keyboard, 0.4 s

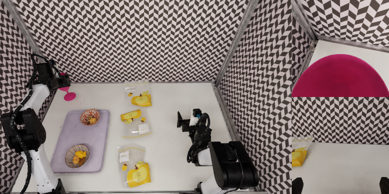R 214 719 481, -10 7 99, 100 1 10, 95. L -497 675 681, -17 63 76, 98 0 21, 80. Camera 868, -1 77 64, 100 1 0

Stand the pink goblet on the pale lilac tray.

L> d2 r23 s4 x5
